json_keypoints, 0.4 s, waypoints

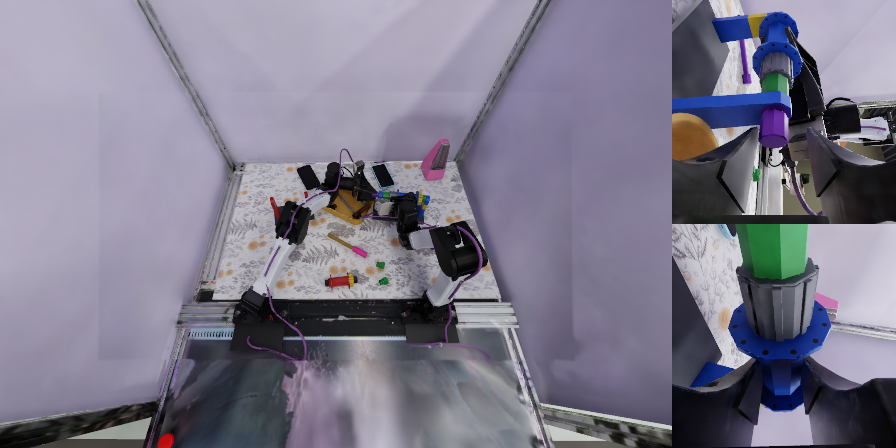R 443 -273 125, 96 -9 -26, 26 -3 97, 34. L 456 -126 131, -16 -99 0, -12 2 99, 49. Camera -174 11 958, 51 2 -86, 1 -100 -2
{"right": {"points": [327.2, -262.7, 155.5, 435.8, -272.2, 98.6, 449.6, -273.6, 150.4]}, "left": {"points": [475.2, -7.7, 131.1, 451.8, -125.5, 165.5, 460.0, -126.8, 96.6]}}

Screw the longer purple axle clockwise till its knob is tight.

{"right": {"points": [327.2, -262.6, 155.5, 440.2, -272.6, 114.9, 445.3, -273.1, 134.2]}, "left": {"points": [477.5, -7.1, 127.8, 457.2, -125.6, 160.9, 466.1, -126.5, 93.8]}}
